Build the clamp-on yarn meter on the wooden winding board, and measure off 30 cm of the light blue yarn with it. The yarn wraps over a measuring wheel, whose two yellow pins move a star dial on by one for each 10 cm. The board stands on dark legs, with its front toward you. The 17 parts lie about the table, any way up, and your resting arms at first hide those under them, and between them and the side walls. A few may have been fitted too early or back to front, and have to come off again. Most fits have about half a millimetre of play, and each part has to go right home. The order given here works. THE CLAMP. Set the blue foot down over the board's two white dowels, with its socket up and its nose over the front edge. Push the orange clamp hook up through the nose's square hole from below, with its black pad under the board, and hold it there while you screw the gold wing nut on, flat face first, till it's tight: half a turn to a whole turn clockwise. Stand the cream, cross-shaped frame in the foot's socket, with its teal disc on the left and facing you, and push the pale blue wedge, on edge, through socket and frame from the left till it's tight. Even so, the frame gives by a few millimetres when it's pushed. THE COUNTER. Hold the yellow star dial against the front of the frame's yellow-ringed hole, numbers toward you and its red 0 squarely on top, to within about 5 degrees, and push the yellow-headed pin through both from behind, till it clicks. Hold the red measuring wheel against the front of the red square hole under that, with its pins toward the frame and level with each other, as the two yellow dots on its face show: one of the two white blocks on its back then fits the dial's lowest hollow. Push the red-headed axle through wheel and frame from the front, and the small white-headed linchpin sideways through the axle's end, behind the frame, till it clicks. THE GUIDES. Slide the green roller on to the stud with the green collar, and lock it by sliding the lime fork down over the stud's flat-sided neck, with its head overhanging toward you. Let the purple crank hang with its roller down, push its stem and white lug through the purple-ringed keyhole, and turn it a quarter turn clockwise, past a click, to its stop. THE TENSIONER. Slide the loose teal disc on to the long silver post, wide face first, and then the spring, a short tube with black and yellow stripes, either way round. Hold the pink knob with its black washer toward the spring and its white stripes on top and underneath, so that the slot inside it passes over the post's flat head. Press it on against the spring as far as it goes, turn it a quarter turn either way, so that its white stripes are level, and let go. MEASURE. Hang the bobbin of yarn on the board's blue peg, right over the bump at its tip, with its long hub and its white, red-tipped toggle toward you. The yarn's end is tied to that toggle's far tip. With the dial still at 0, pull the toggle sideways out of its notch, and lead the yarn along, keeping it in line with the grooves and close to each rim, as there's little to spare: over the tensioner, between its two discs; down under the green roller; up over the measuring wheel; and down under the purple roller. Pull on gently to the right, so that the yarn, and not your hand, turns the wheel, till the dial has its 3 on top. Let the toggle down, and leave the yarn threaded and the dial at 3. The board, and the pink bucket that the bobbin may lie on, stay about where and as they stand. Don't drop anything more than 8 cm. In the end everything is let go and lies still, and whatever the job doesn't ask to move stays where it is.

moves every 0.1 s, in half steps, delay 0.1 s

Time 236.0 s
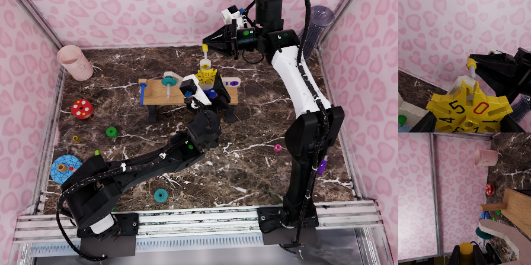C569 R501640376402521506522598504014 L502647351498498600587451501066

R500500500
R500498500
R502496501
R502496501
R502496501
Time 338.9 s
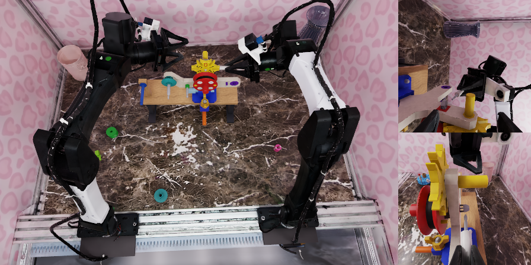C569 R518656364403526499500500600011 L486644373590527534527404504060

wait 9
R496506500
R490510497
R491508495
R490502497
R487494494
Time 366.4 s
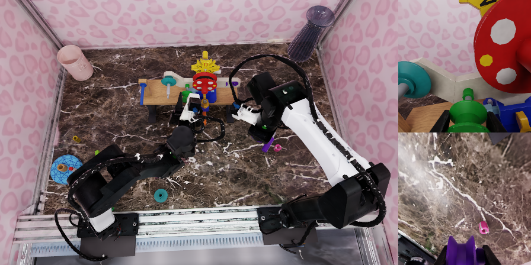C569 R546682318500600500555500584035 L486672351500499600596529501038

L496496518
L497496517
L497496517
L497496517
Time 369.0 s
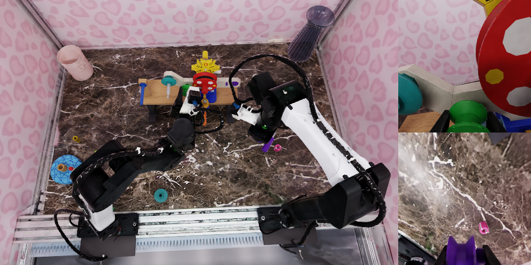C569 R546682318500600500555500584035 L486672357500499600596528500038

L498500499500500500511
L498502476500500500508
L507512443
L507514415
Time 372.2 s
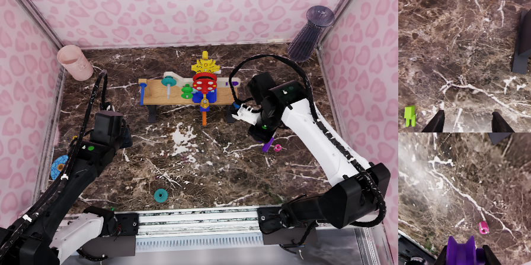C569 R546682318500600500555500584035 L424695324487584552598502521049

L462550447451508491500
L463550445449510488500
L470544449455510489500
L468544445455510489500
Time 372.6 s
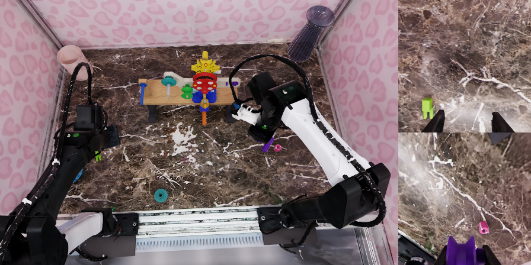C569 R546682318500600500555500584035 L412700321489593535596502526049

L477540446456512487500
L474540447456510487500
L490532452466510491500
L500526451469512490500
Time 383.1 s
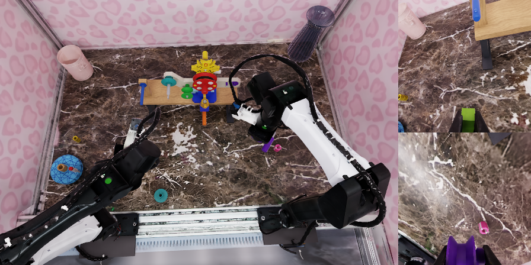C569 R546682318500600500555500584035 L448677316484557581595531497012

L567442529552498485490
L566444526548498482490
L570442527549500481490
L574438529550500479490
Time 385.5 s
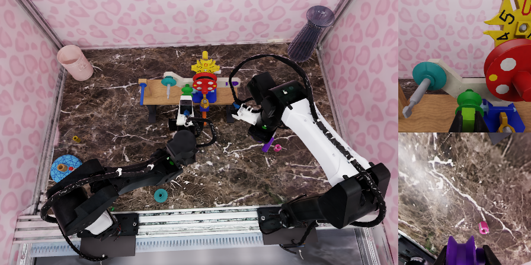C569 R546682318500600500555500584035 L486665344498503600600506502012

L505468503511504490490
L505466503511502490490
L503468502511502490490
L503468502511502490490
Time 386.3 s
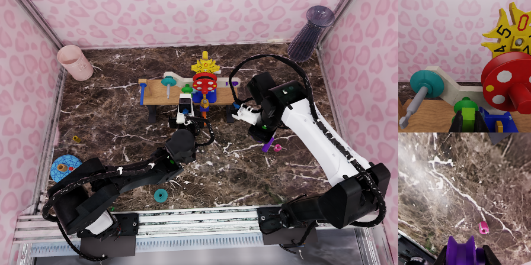C569 R546682318500600500555500584035 L487662345499499600600502501012

L500496500
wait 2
L497500505
L494502510
L495502511
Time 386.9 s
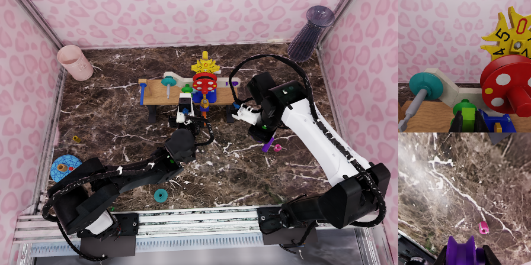C569 R546682318500600500555500584035 L486661345499499600600502501012

L496504514
L501506514
L503508511
L504512512
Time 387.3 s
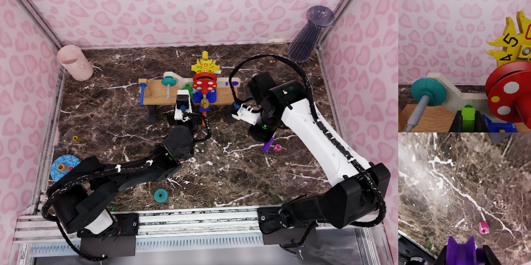C569 R546682318500600500555500584035 L485660348499498600600501501012

L505514515
L504516512
L505516508
L505516503
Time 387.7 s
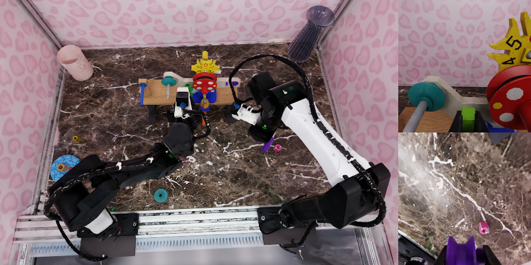C569 R546682318500600500555500584035 L485660349499498600600501501012

L505514503
L503514502
L503514502
L503512502
L502508501
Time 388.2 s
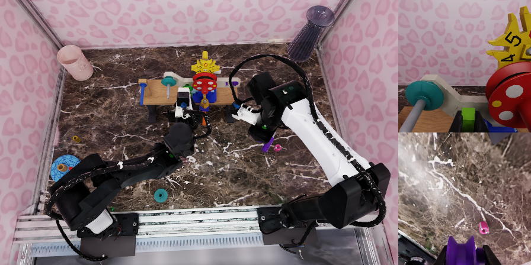C569 R546682318500600500555500584035 L486662349500498600600502500012

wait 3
L501506498
L501510498
L501510498
L499508497
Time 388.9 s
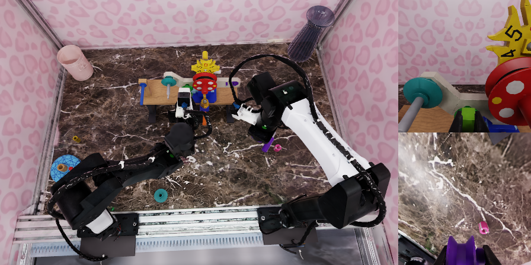C569 R546682318500600500555500584035 L486663349500499600600502500012

L499502497
hold
hold
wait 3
L499502497
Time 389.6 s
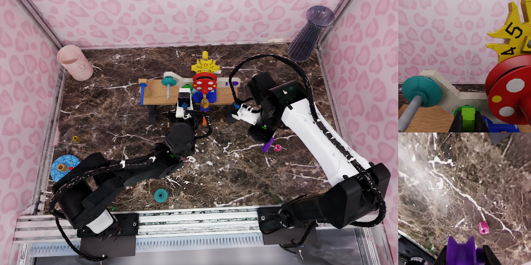C569 R546682318500600500555500584035 L486663349500499600600502500012

L499504497
L499504497
L499506497
L498506499
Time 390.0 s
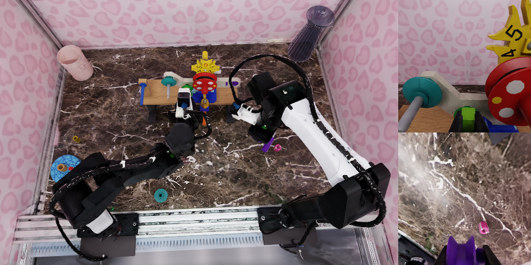C569 R546682318500600500555500584035 L486663349500499600600501500012

L498504499
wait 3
L500506500
L500512500
L500514500
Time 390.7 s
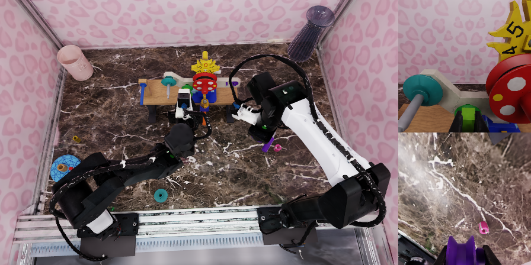C569 R546682318500600500555500584035 L486664349500499600600502500012

L500516500
L501518498
L500520500
L498514499
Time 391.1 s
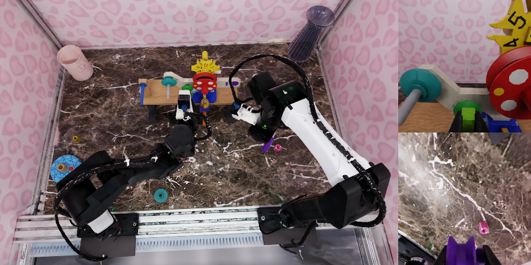C569 R546682318500600500555500584035 L486667349500499600600502500012

L498504499
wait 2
L498504499
L498508499
L498510499
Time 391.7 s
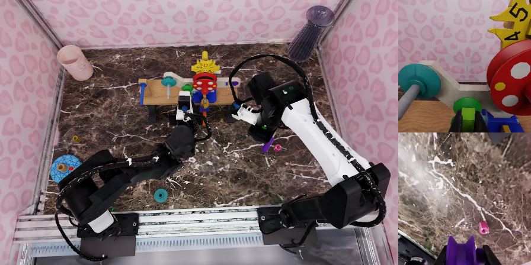C569 R546682318500600500555500584035 L486667349500498600600501500012

L499512497
L499512497
L498512499
L498512499
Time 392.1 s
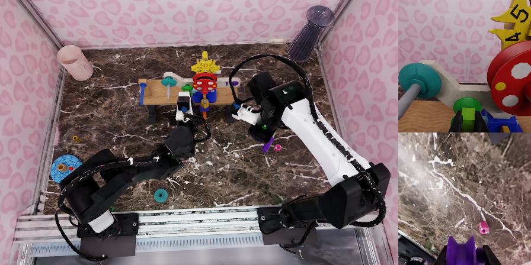C569 R546682318500600500555500584035 L486667349500497600600500500012

L498512499
L498512499
L498512499
L498512499
L500500500500500500490
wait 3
L500500500500500500524
L500500500500500500524
L500498500500500500518
L503488502
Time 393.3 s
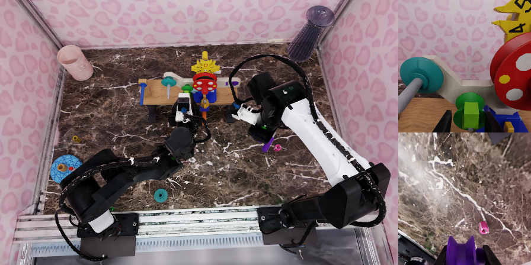C569 R546682318500600500555500584035 L485669349499499600600502501034

L506482501505502496500
L506482501505502496500
L506482478505502496500
L504484455503502495500
L508486430503504495500
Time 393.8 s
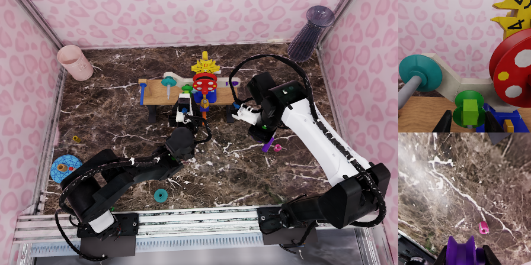C569 R546682318500600500555500584035 L487670347500500600600502500034

L504482416505502496500
L515474418507506497500
L525476421506510501500
L531478425505514503500
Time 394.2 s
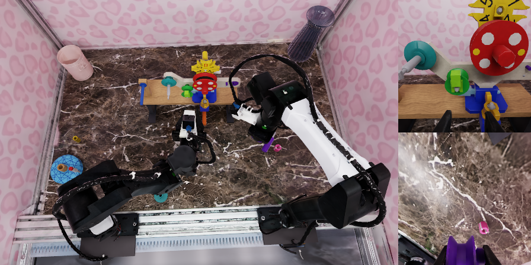C569 R546682318500600500555500584035 L491670333507500600600504493034

L521480447505510503500
L529486452504512505500
L538492453506512506500
L552500442505516508500
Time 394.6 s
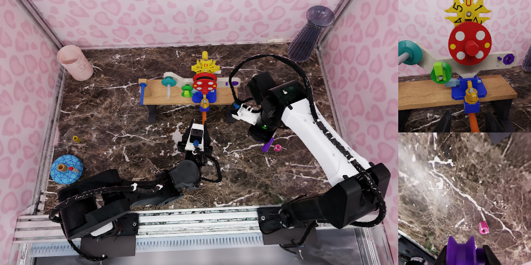C569 R546682318500600500555500584035 L498670324515499599599507485034

L540502457503514507500
L545512464504512509500
L553514467505514508500
L568520462505516510500
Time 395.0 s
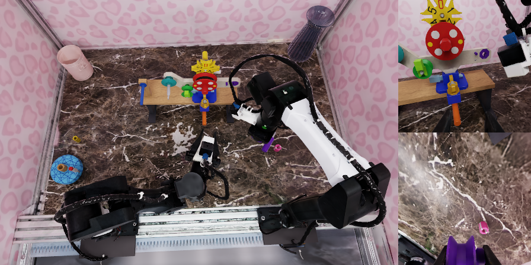C569 R546682318500600500555500584035 L506672317523499597597512477034

L559508465506514506500
L558502467507516504500
L560504466507516504500
L573510458506520506500
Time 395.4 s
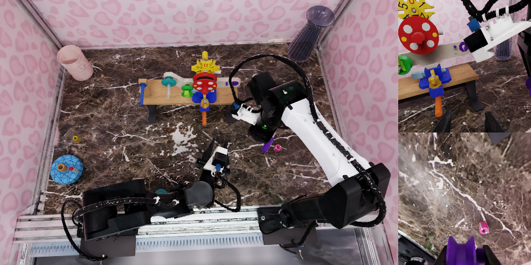C569 R546682318500600500555500584035 L515676311531499595594517470034

L561508465504518505500
L561508465504518505500
L567510463506520506500
L579518455505524510500
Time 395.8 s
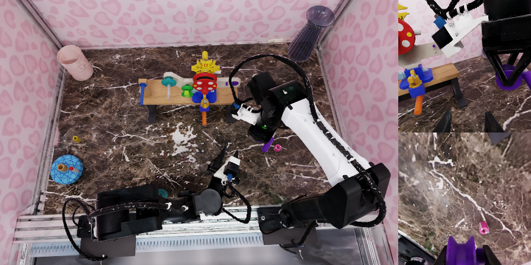C569 R546682318500600500555500584035 L524679305539499592590520462034

L565514462505520508500
L566512468505520508500
L566512477505518508500
L568516476504518509500
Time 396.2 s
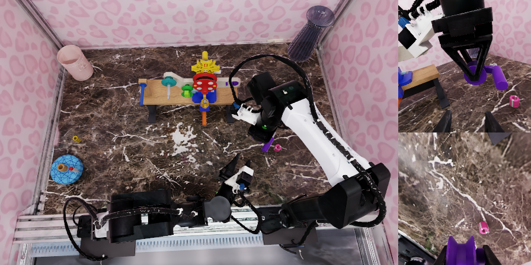C569 R546682318500600500555500584035 L534681300547498588586523454034

L561518476504518512500
L547514491504514509500
L536508506502510508500
L528506515501506505500
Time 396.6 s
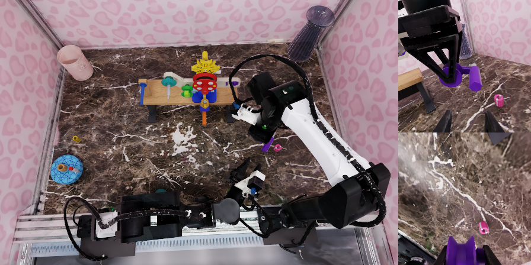C569 R546682318500600500555500584035 L542683298553499585582526449034

L525502517502504504500
L520504521
L516506524
L516506524
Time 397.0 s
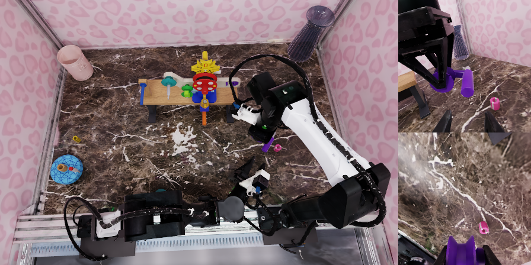C569 R546682318500600500555500584035 L545683300554499584582526448034

L517504522
L513504517
L509504512
L506504509
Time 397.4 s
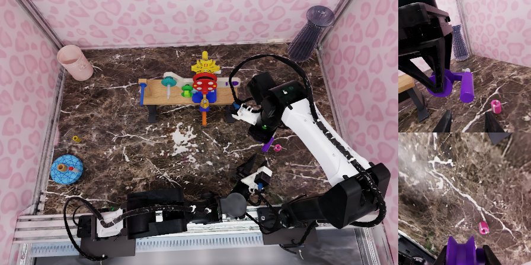C569 R546682318500600500555500584035 L546683301554499584581526448034

L506502509
L506502509
L504502509
L501502505
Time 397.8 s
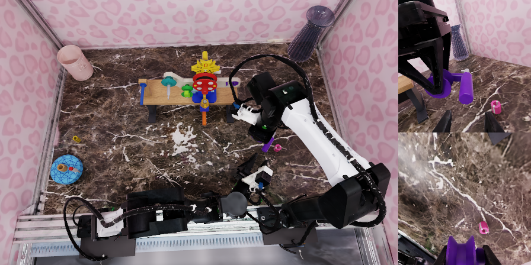C569 R546682318500600500555500584035 L547684302554499584581527448034

hold
hold
hold
L507498511
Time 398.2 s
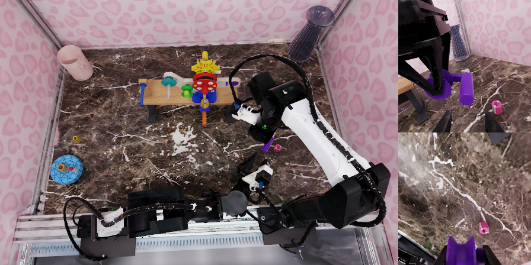C569 R546682318500600500555500584035 L547684302554500584581528448034

L513498522497500501500
L515496525
L511500523
L510504518
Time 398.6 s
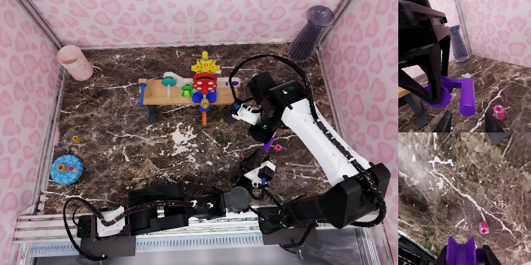C569 R546682318500600500555500584035 L549683306554500584581528448034

L511506513
L511506513
L509502515
L509500515
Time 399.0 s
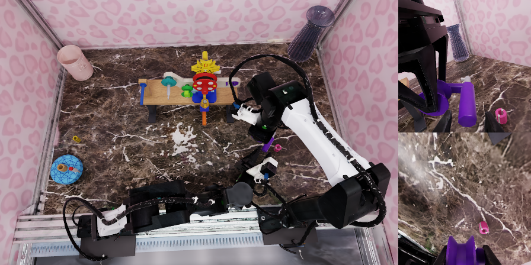C569 R546682318500600500555500584035 L551683309554501584580529448034

L507502511
L504500505
hold
hold
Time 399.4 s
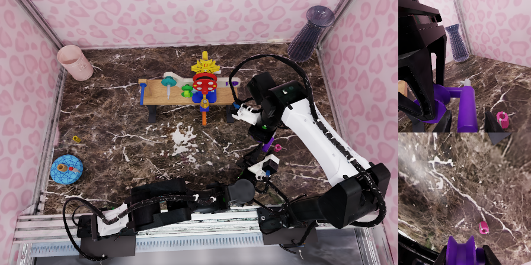C569 R546682318500600500555500584035 L551684310554501584580530448034

hold
hold
L500498500498500496473
L500498500499500497473
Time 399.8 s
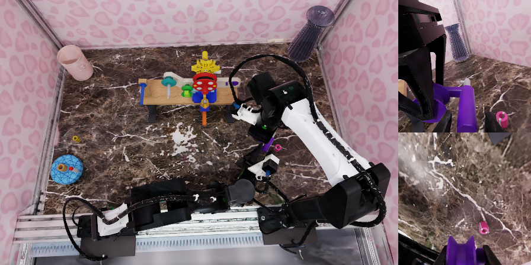C569 R546682318500600500555500584035 L551684310555501584580529448021

L500498500499500497487
L501500498499500497491
L501500498499500497491
L500500500499500497491
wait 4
R499500502500500500516
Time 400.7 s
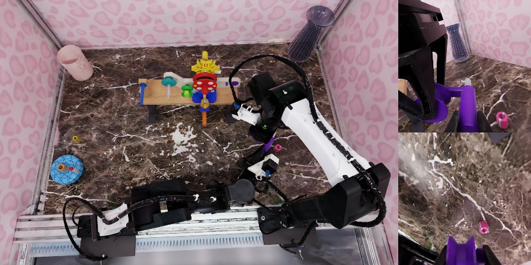C569 R546682318501600500555499584035 L551684310554501584580528448018

R500500500500500500516
R500478500500500500512
R500454500 L500494500
R503432502502500504500 L498492499
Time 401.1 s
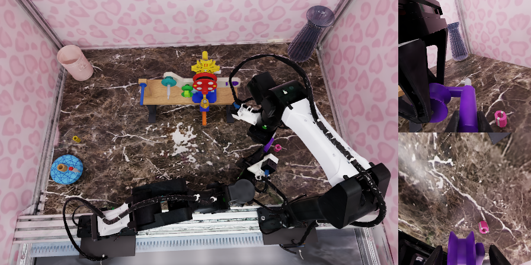C569 R546680319500600501555499584050 L551685310554501584581526447018

R508424498503500507500 L498492499
R525440494507502516500 L498492499
R537448492512502526500 L500492500
R545452495521502534500 L500494500
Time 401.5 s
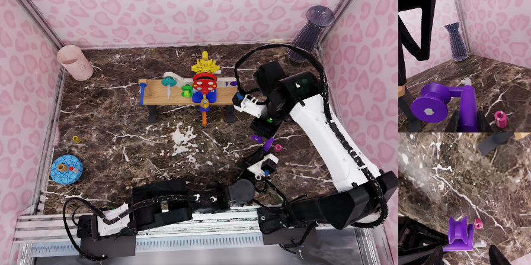C569 R549668320490599509557498582050 L551685310554501584581526447018

R539456498525500539500 L500494500502500504490
R530462504528496543500 L493490507497498489490
R525464513530494544500 L485486517492494471490
R523462516531492545491 L479482522488492458490
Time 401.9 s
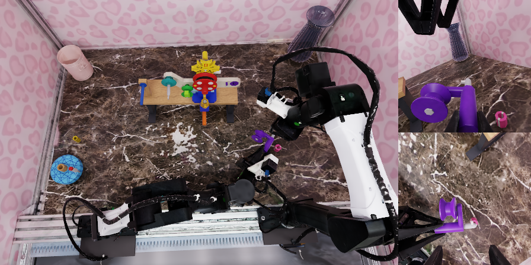C569 R557662319474594521562499579050 L551684310554500584581525447018

R518460516533492546491 L472484530485488448490
R517456518535490547495 L470492533481488446490
R517454515537490546500 L469500532481488446490
R517452515537490546500 L469504532479488445490
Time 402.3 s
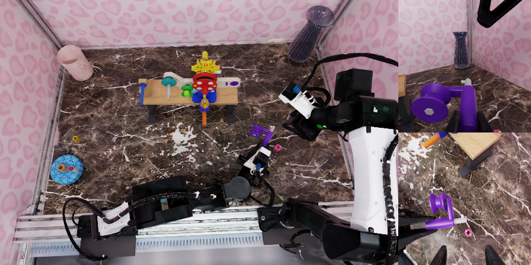C569 R563656321456582536564501577041 L548679314550492586587500450018

R515450514539490547500 L469504532479486445490
R503462511530490535500 L469502532479486445490
R491476506520488521500 L470500533480486444490
R485486502512488512500 L472498534480486444490
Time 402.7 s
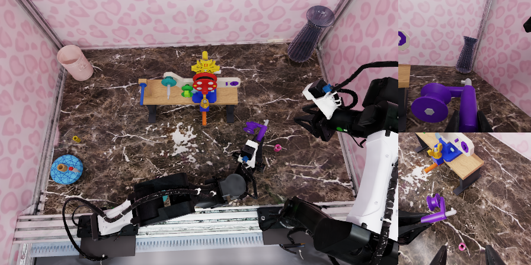C569 R568651323443568547564501577041 L544678318542488590586474456018

R487494502506492509500 L472498534480488444490
R492498502503496507500 L470500533480488444490
R495500501501496505500 L470502533480488444490
L473504533481488446490
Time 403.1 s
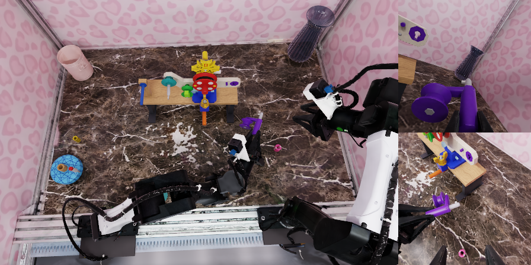C569 R566650323440565547562500579041 L541676322533484593577447464018

L473506533481488446490
R500504500 L473508533480488448490
R502504501 L473510533480488448490
L473510533480488448490
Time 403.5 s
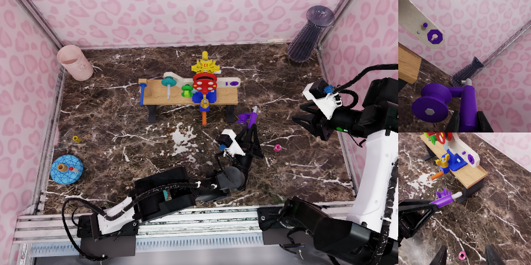C569 R566650323439564547561500579041 L537674326524484596561426472018

L475508534480488448490
L475508534479488450490
L476506532479488450490
L474502531479488450490
